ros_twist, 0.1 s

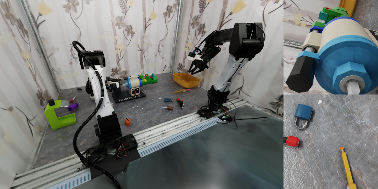R 220 -305 189, 27 56 -78, 95 -28 12, 32. L 412 148 119, 5 -100 -2, -24 1 -97, 26. Camera -328 326 430, 80 -37 -48, -42 -91 0

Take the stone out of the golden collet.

right_twist: {linear: {x: 0.005, y: 0.003, z: 0.000}, angular: {x: -0.01, y: -0.03, z: 0.00}}
right_gripper: {position: 0.032}
left_twist: {linear: {x: 0.007, y: 0.022, z: -0.024}, angular: {x: 0.05, y: -0.64, z: -0.02}}
left_gripper: {position: 0.026}
